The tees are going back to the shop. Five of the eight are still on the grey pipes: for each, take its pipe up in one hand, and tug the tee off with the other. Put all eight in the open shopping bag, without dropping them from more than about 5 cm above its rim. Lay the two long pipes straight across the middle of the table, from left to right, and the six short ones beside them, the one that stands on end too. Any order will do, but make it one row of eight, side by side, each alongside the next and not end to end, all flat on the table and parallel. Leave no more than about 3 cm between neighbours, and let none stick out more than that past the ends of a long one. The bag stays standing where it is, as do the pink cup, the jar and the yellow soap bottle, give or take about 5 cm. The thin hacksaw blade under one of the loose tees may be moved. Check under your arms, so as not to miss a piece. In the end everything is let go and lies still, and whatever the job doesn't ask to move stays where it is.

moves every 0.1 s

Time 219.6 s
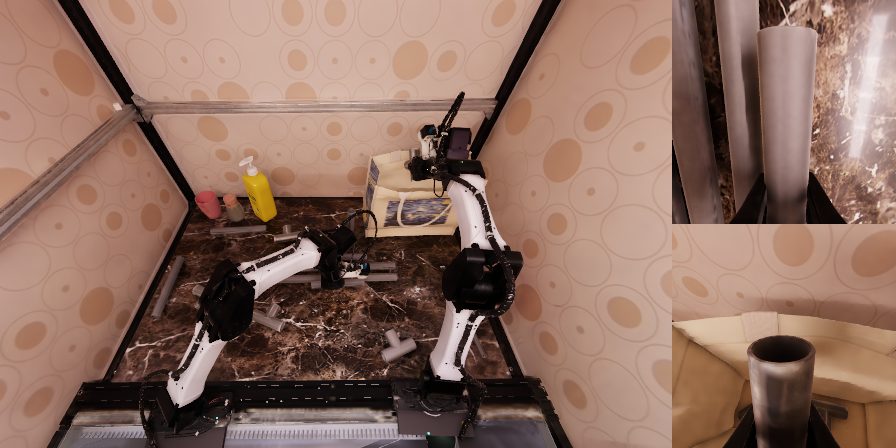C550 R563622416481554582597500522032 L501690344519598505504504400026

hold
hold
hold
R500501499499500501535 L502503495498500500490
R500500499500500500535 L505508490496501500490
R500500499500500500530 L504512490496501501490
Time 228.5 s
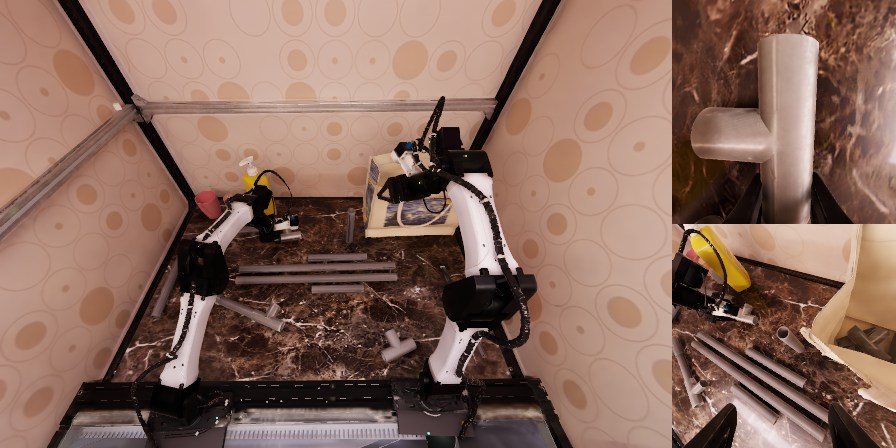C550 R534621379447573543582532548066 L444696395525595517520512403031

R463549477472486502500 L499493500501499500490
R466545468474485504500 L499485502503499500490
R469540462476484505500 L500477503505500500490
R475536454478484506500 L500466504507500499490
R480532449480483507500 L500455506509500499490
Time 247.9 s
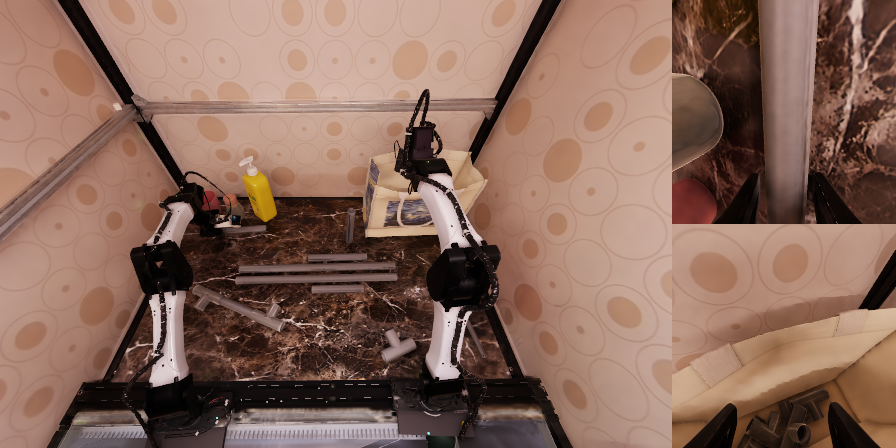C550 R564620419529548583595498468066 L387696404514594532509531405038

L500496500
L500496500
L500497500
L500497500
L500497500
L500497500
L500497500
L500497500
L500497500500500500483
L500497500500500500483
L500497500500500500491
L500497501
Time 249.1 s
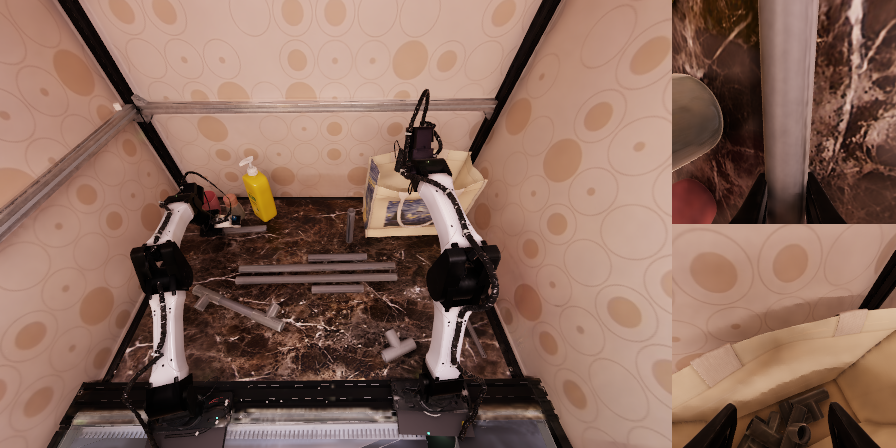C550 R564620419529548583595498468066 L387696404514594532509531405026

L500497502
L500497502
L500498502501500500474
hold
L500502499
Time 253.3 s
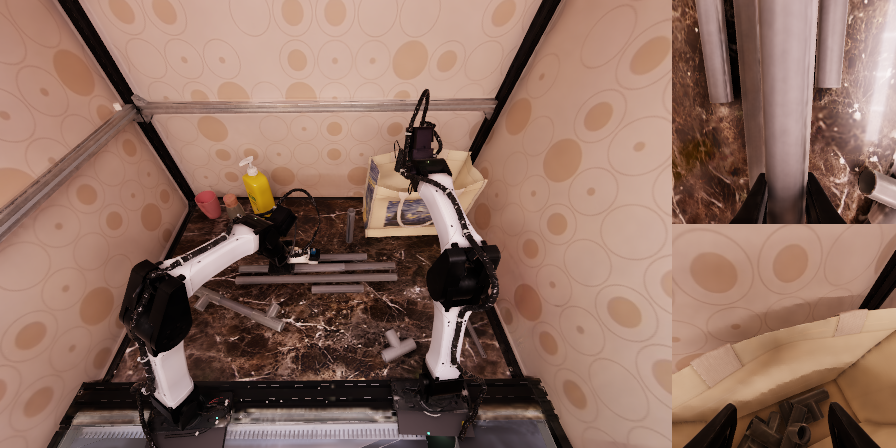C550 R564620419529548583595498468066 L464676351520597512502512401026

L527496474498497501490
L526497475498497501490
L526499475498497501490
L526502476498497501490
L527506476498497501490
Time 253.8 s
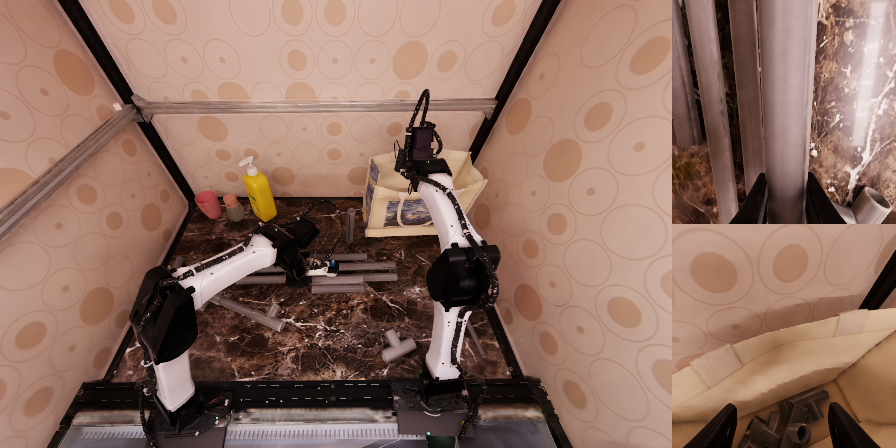C550 R564620419529548583595498468066 L479676339521597508501508400026

L517506485498497502490
L514511489498497502490
L512516492498497502490
L513519492498498502490
L510516495
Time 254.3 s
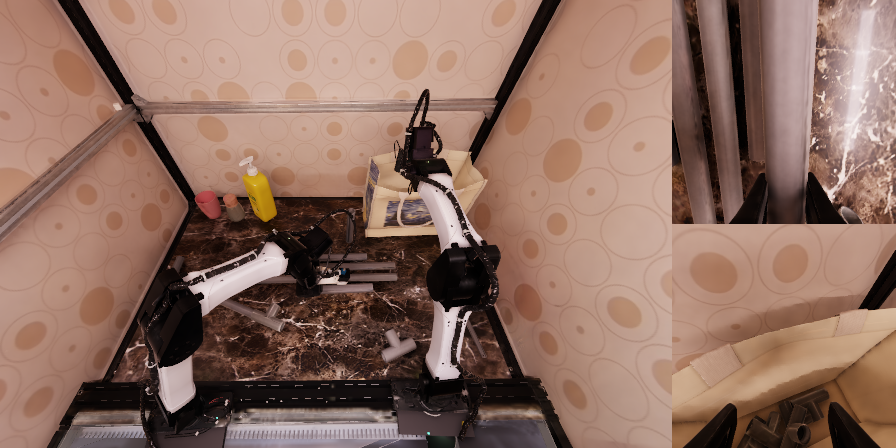C550 R564620419529548583595498468066 L486678333521598505503505400026

L507518497
L502519500
L500521502
L500521502
L501519503
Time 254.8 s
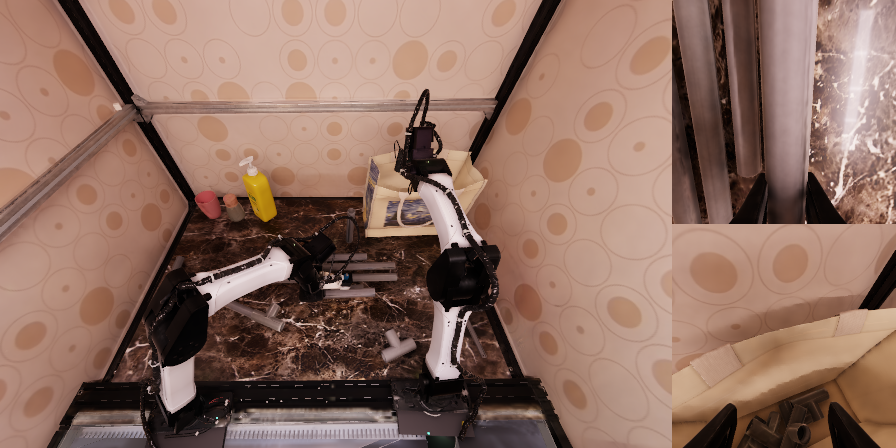C550 R564620419529548583595498468066 L487683332521598504503504400026

L501518503
L502517502
L501517502
L501515501
L500512501
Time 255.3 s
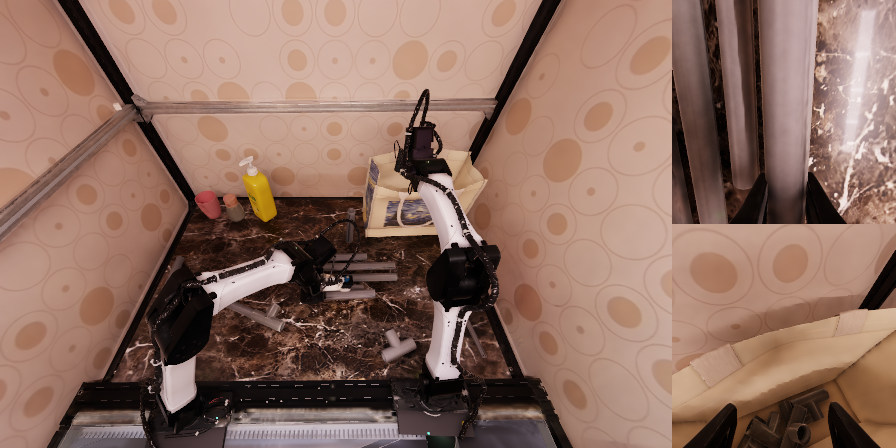C550 R564620419529548583595498468066 L488686332521598505503504400026

L500510502
L499509502
L499509501
L499509501
L499508501
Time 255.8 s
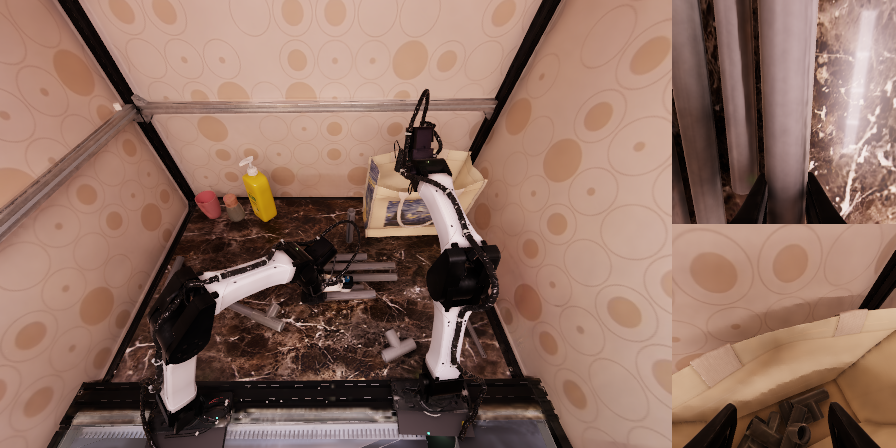C550 R564620419529548583595498468066 L488687332521598505503504400026

L498506501
L498502501
hold
hold
hold
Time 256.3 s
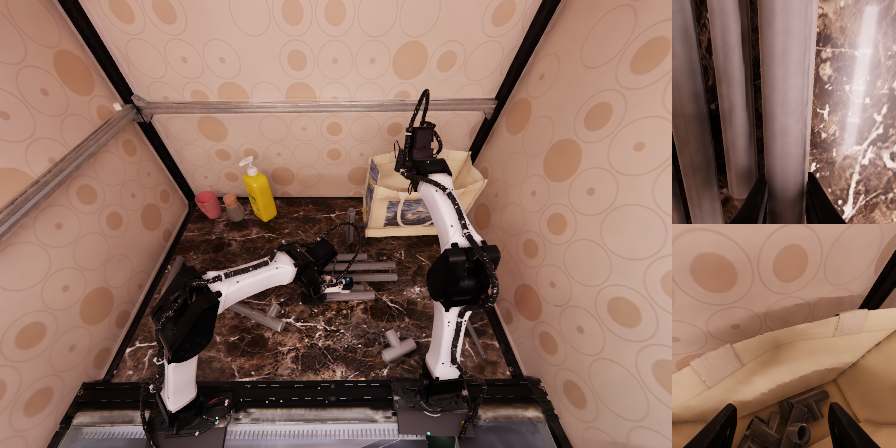C550 R564620419529548583595498468066 L488688332520598505503504400026

hold
hold
R497493492501499500500 L500503499498500500490
R494487484502498500500 L500508498497500501490
R489481471503494500500 L499512497496500502490
R485466459507491500500 L499516497496500502490
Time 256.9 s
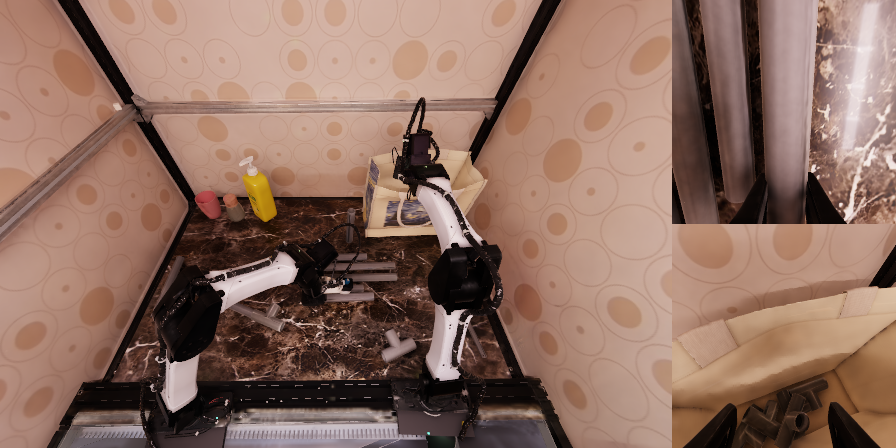C550 R563626417529552581595495469066 L488690332519598504503504400026

R483451453512488500500 L499515497496500502490
R481445454514486501500 L499512497496500502490
R480451457513484501500 L499509498497500501490
R478463459511483501500 L500508498
R474477460509483500496 L500505498
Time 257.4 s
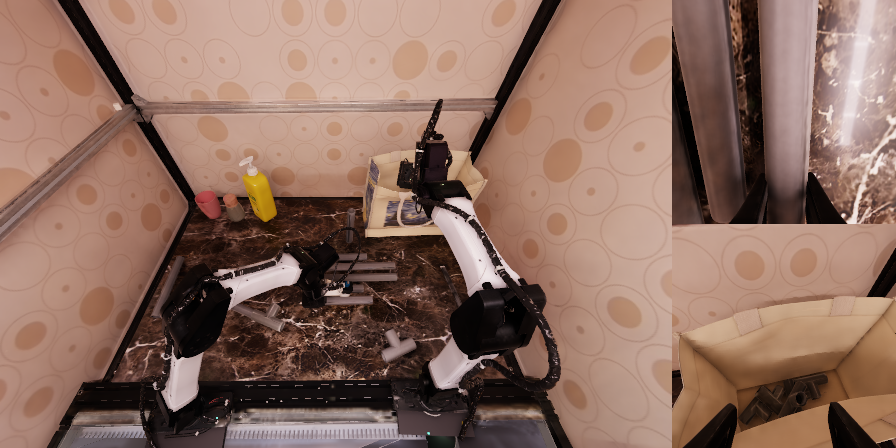C550 R558614397516544588598498483065 L487694331516599501503501400026

R471484460508482500500 L500505498
R467491464509483501500 L500504498497500500514
R467496467510483501500 L500503498497500500512
R466504474511486501500 L500503498498500500510
R467508479512488501500 L501502499
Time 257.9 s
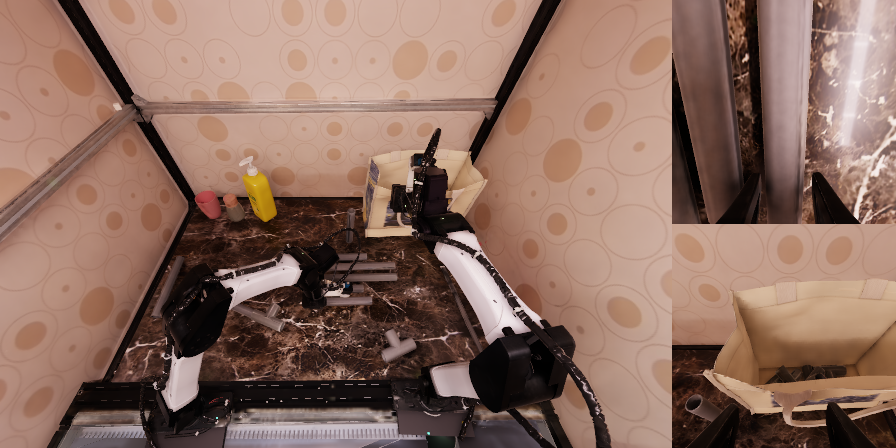C550 R548621384501540591600498499063 L487695331516599501503501400037

R468511486513491502500 L501502499
R471511490514494502500
R475510494515498503500 L501495501
R478508497516501503500 L503489503502500498500
R481508500516504503500 L504481504503500496500
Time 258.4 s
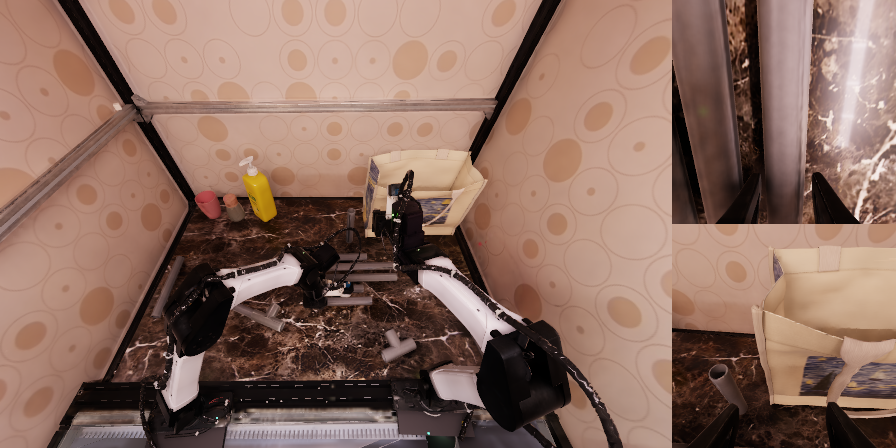C550 R537636379494536593600498507063 L488695331517599500503500400037

R483509503516506504500 L503475503504500495500
R484515506515508504500 L504464504507500493500
R485520506514508504500 L506453505509500491500
R486519506514508504500 L503448505508502493500
R486516506515508504500 L499449503506504495500
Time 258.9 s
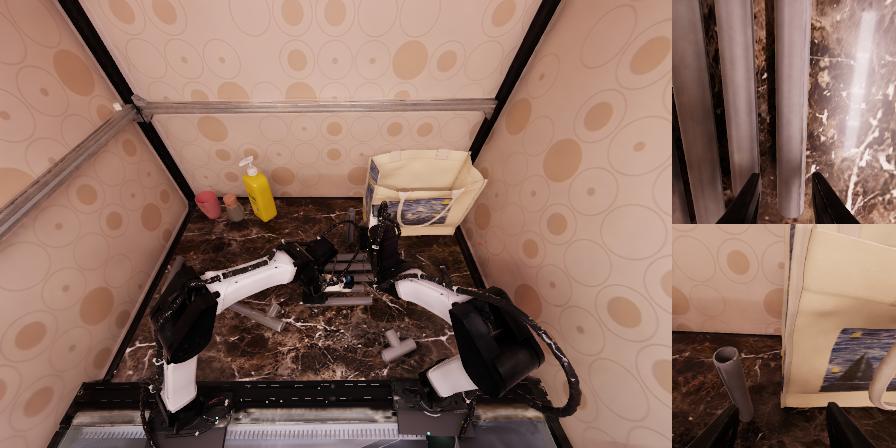C550 R528652380500525597600496501063 L489686332523597506503505400037

R485514506515506504500 L485457500503508499506
R484515505515504504500 L472462496502511501506
R482515505515501504500 L458468495502512502509
R480515504514498504500 L452472496502513502506
R476513504514491504500 L449481493501514503508
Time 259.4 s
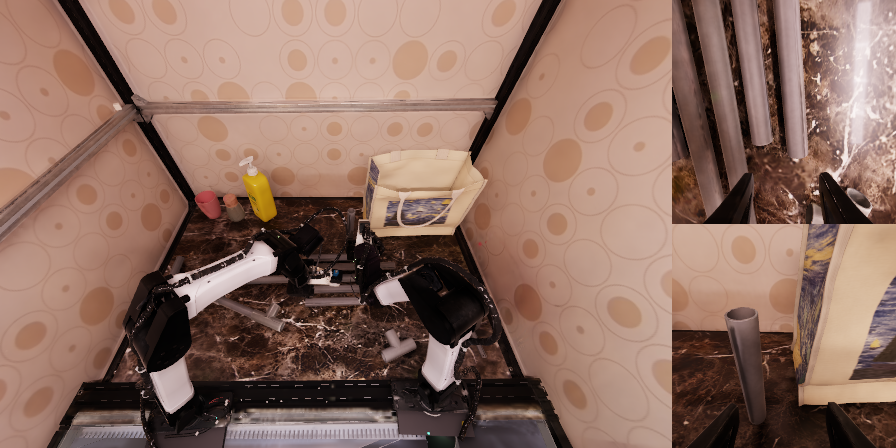C550 R521667382502516599600497499063 L479675333523597505493507401048

R473512503514485503500 L450488491500514503506
R479501502511487503500 L451493490500514503508
R485491501509490503500 L452493490500514502505
R490481500508494503500 L453493490500513501507
R493483500506496502500 L453493491501513501505
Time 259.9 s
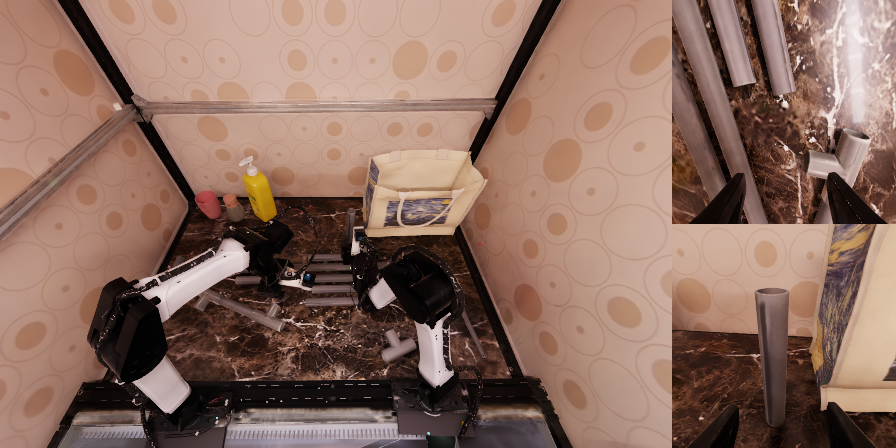C550 R516672382493509599600499507063 L462675332520598501482505402058

R495489500504496501500 L453495490500512500500
R496492500502497501500 L454497489500511500500
R496494500502497500500 L454498489500511500500
R497495500 L455499489500511500500
R499496500 L456501489500510499500
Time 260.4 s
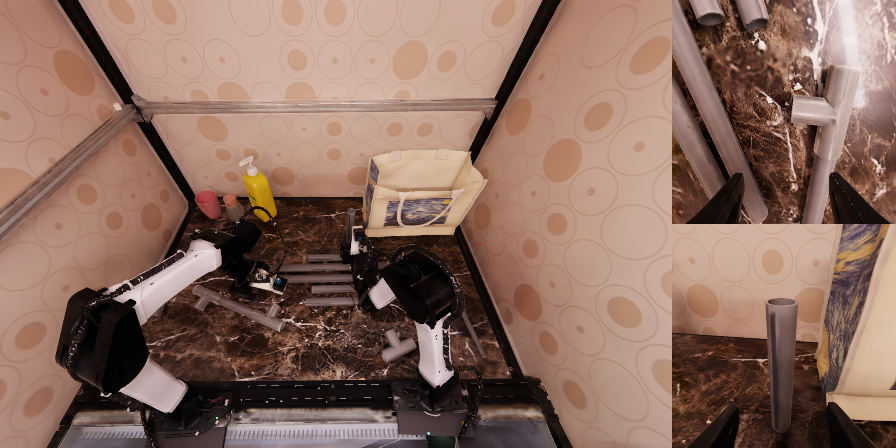C550 R515670382489506599599499511063 L442676331519598499473504404061

R500497500 L457503488499509499500
R500497500 L471501488499508499500
R501497500 L475501489500508499500
R501497500 L477501489500507498500
R501498500 L476502488500506498500
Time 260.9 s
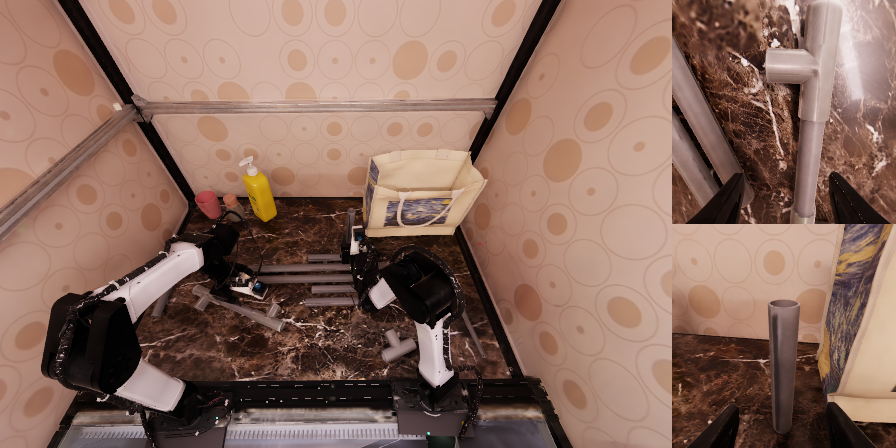C550 R514669382489506599599499511063 L430679329520598496468503405061

R501498500 L481500491500504499500
L487499492501505499500
L489499492501504498500
L487501492500503498500
L488500492
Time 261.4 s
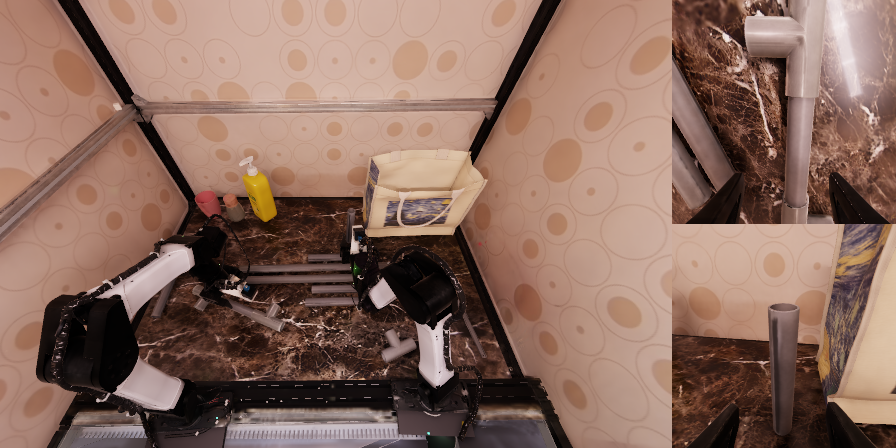C550 R514669382489505599599499511063 L424680329520598495466502406061

L491499493501503499500
L492500493501503499500
L491500493
L491500493
L494499494
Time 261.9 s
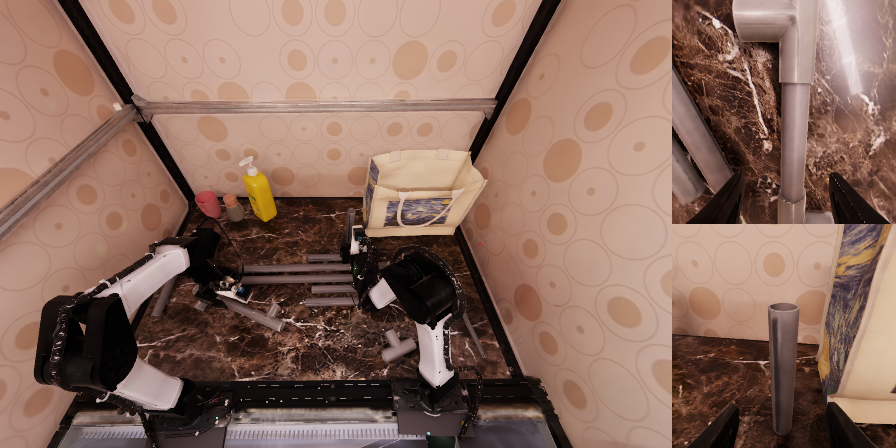C550 R514669382489505599599499511063 L421681328521598495465503406061

L497498493
L498497494
L499497493
L499497493
L499497493
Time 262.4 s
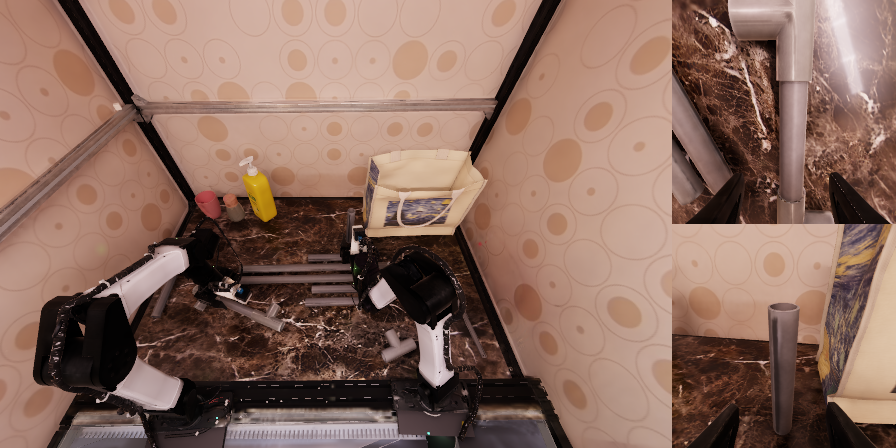C550 R514669382489505599599499511063 L420682328521598496464503407061

L499497494
L499497496
L500498497
L500500497
L500500497
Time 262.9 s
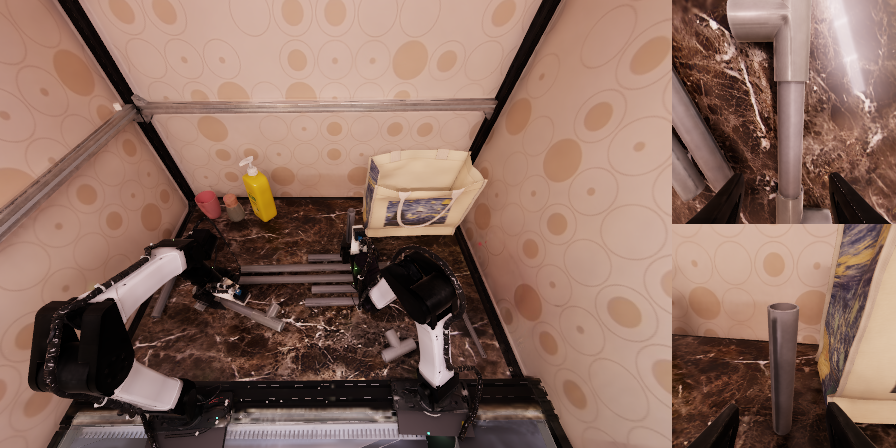C550 R515669382489505599599499511063 L420681327521598497464505407061

L500500498
hold
hold
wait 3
R499501508 L499508501
R498501517 L499516502
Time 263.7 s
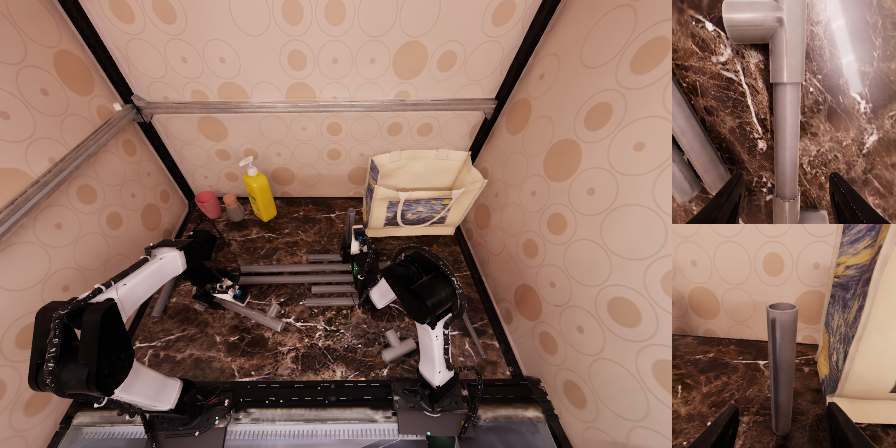C550 R515669382489505599599499511063 L420681327521598496464504407061

R497501526 L498524502
R495503529 L499527504
R494512526497499499500 L499526506
R493518521495498498500 L500524507
R493518518495498498500 L500520508
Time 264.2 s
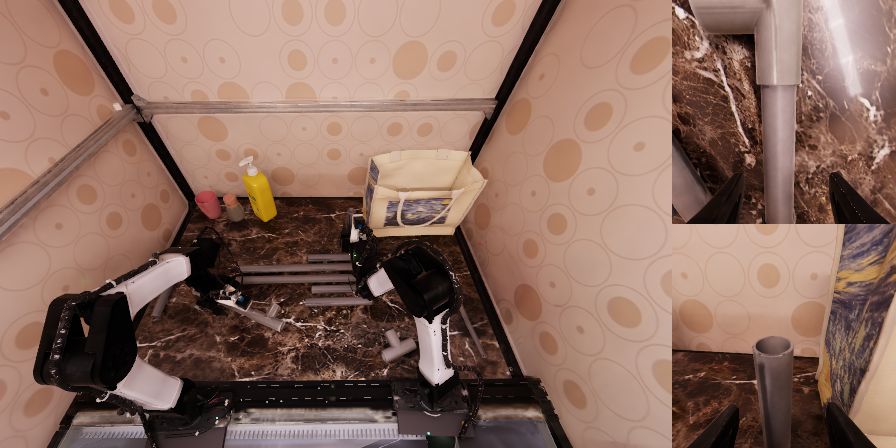C550 R515665392490502600600500509063 L420689325521598494464503407061

R494516515496498499500 L500518507
R494515513497498499500 L500516506
R495515512497499499500 L499515505
R495514512497499499500 L499515504
R495513511497499499500 L499513504
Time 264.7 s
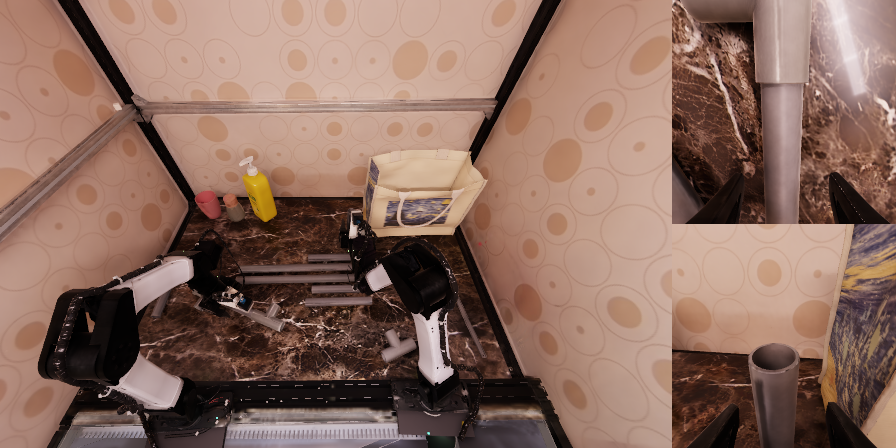C550 R514666396490503599599500510063 L420692326521598496464504407061

R496513508 L500512503
R496514506497499499500 L500510504
R496514504497499499500 L500510503
R496514504 L500509502
R496513504 L500509501
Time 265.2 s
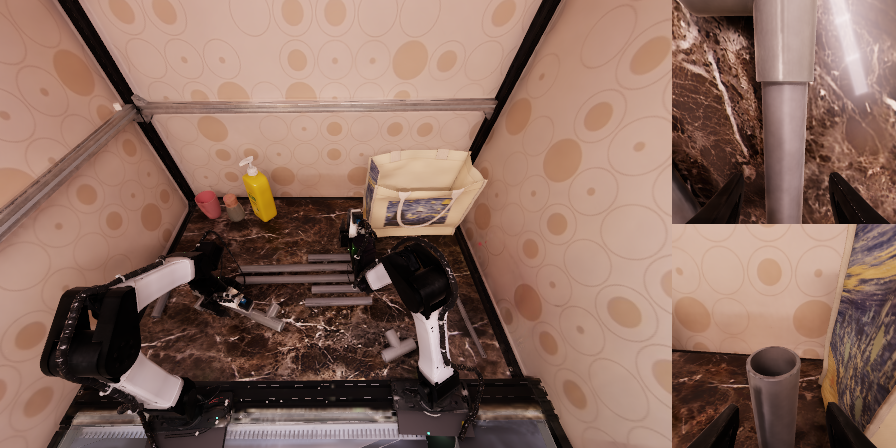C550 R514666397490504599599500510062 L419694327521598496464504407061

R496513504 L500508501
R497511503 L500507502
R498507502 L500507502
R499501501 L500507501
L500506501
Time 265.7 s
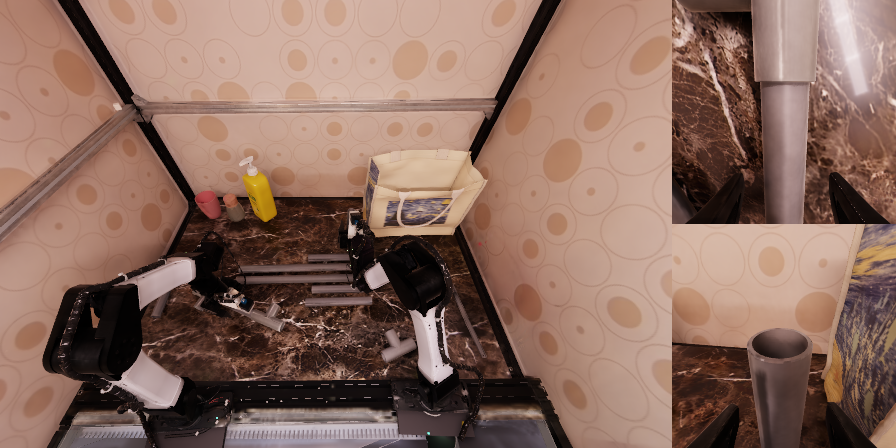C550 R513669397489506599599499511062 L419695327521598496464504407061

L500503501
hold
hold
hold
hold
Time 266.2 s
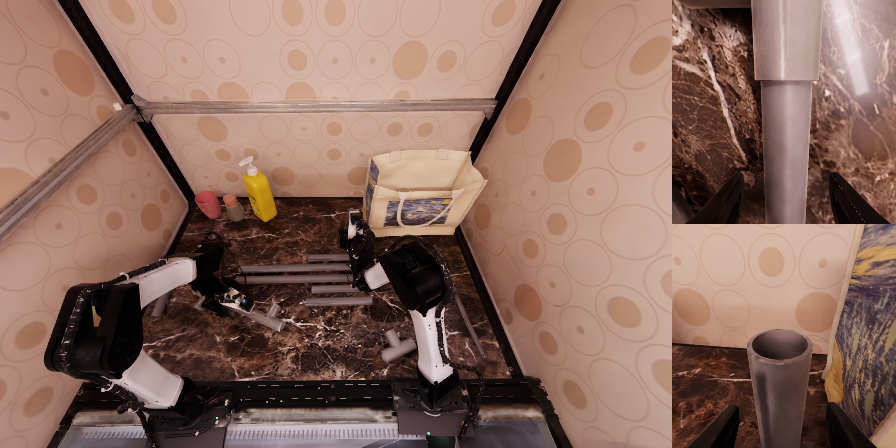C550 R513669397489506599599499511062 L419696327521598496464504407061

R500499500501500500460
R500499500501500500460
R500499500501500500460
R500499500501500500474
R500499500501500500475
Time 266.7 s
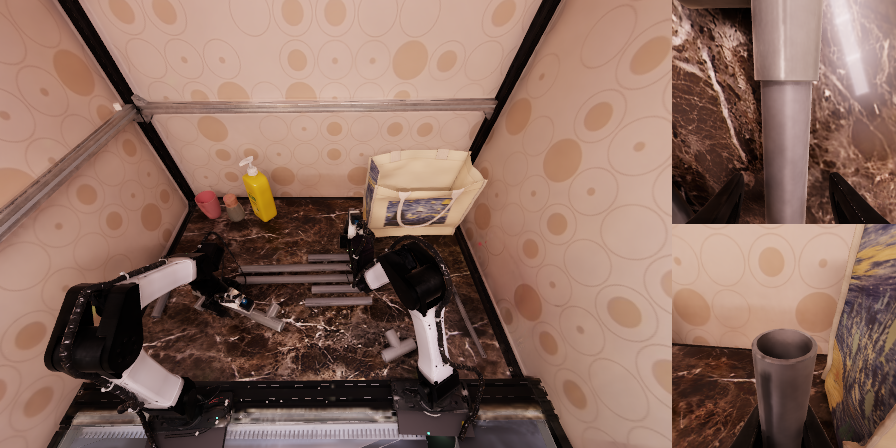C550 R513669397489506599599499511026 L419696327521598496464504407061

R500499500500500500475
hold
R500488500
R500477500
R500464499498497500490
R499450498497495500490
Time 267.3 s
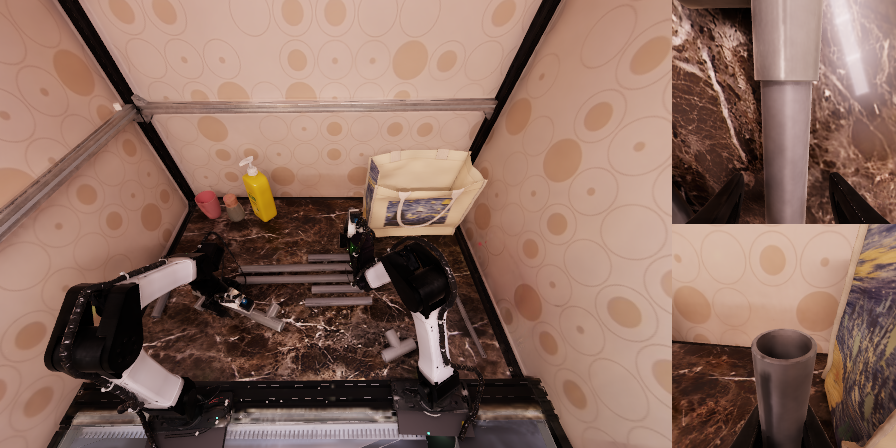C550 R513667397488509599599499512026 L419696327521598496464504407061

R497441492495489500490
R495444485491485499490
R491460474487481497490
R487475465483479495490
R483488458481478493490
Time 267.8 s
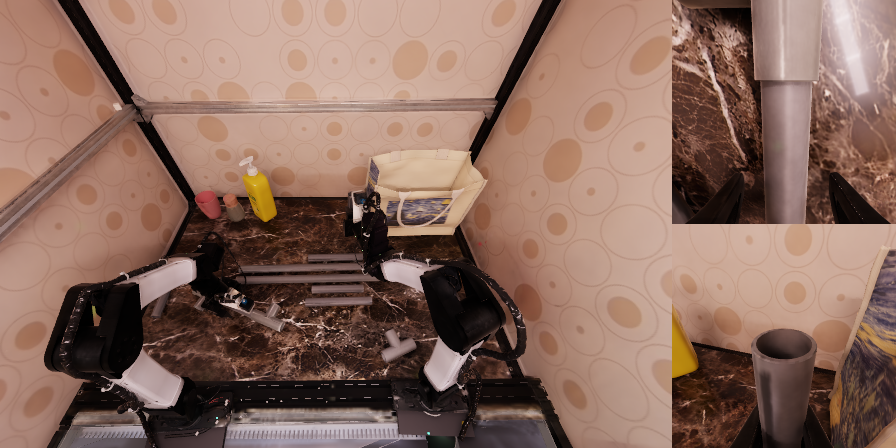C550 R511646391471516594595500530026 L419696327521598496464504407061

R482496454481478491490
R483499451482478489490
R484500449483478488490
R484501448483478487490
R484502446484478487490
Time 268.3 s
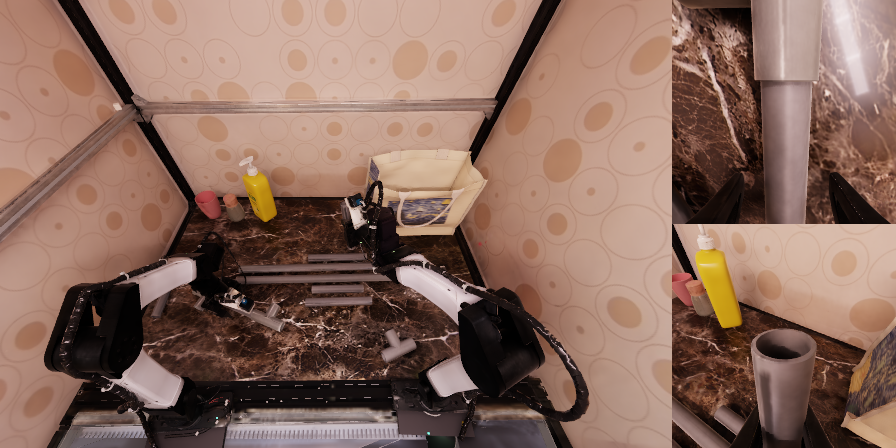C550 R507644376453538580585497552026 L419696327521598496464504407061

R483507445485477485490
R484512443485477484490
R486517445485478483490
R488518446486479482490
R490520448487479482490
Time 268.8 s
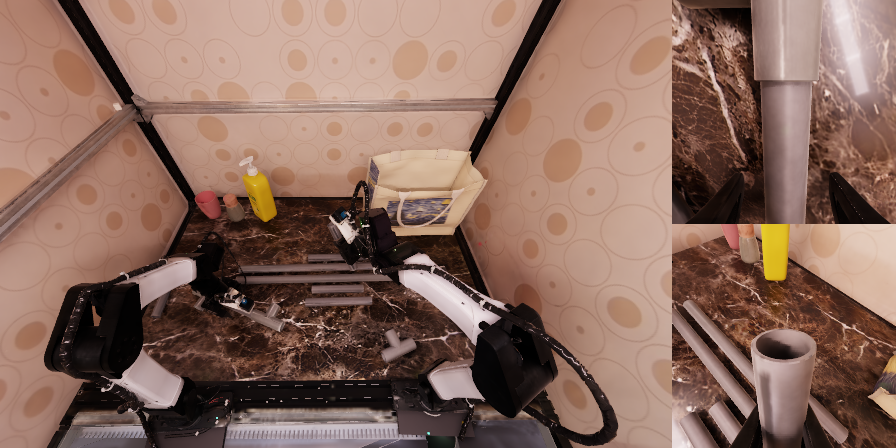C550 R500650359445560557569494572026 L419696327521598496464504407061

R492520449487479481490
R494521452488480481490
R495523454488480480490
R496529456488481479490
R498534457488482478490
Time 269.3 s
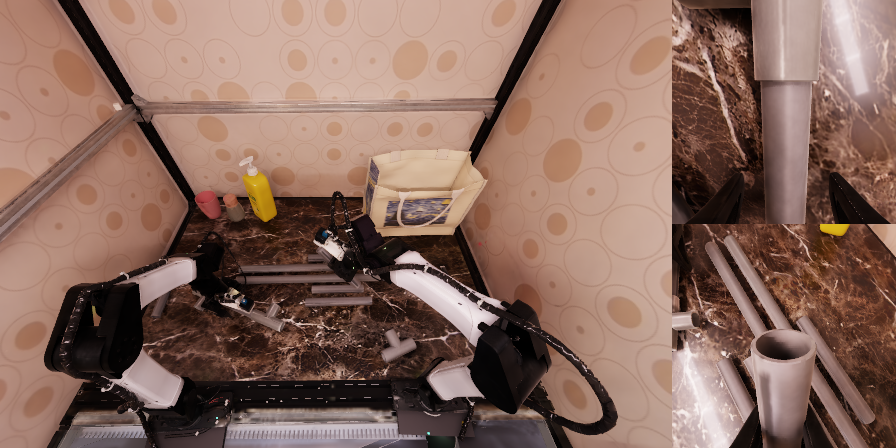C550 R496658345449578536548491587026 L419696327521598496464504407061

R500534459489482477490
R501532461490483476490
R502530464491483476490
R504530465492483475490
R506530466492483475490
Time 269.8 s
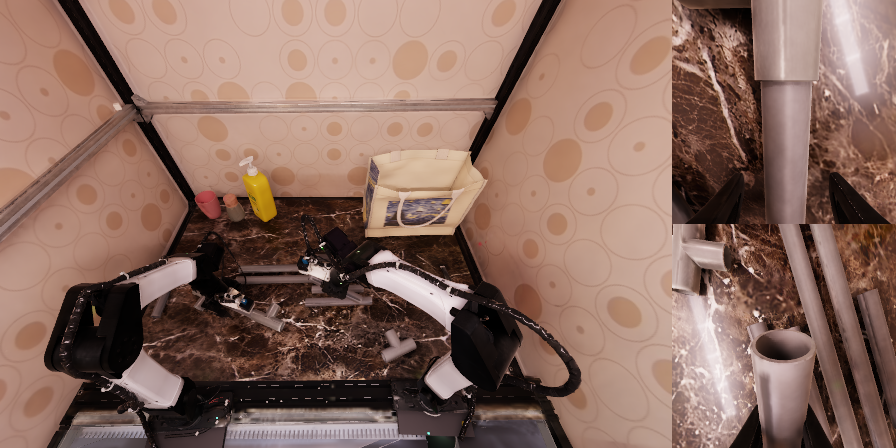C550 R492670334464591519527491596026 L419696327521598496464504407061

R507529466493484474490
R508528469494484475490
R510525473495486477490
R512520478496488480490
R513516484497492484490
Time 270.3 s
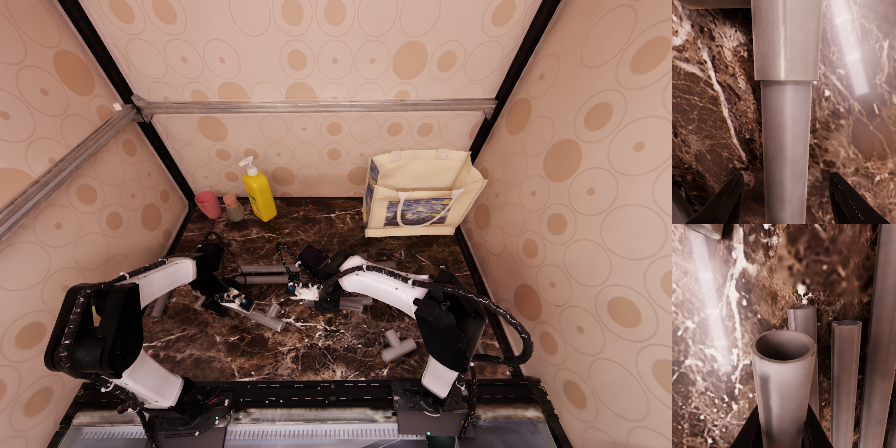C550 R491682324487599508506493600026 L419696327521598496464504407061

R512513488498494488490
R512511490498495491490
R511510491498496492490
R511510490498496493490
R510512490497496493490
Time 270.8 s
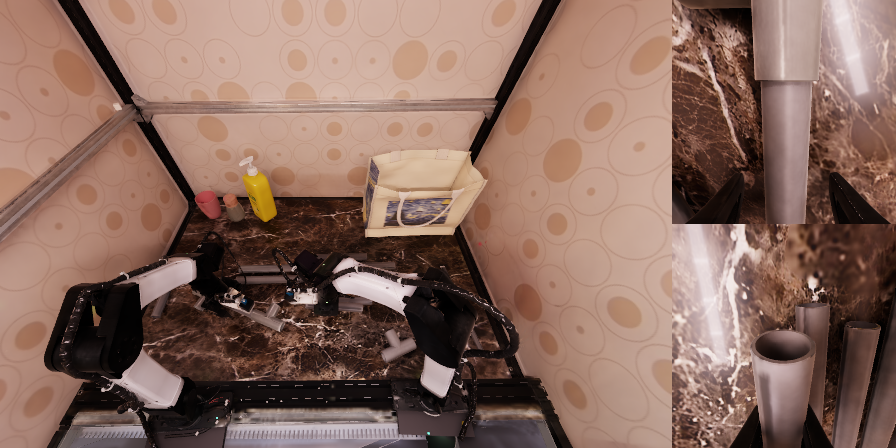C550 R491685324492599508502492600026 L419696327521598496464504407061

R511513489497496493490
R512513488497496493490
R512510488497497493490
R512507488497497493490
R512505489497498494490
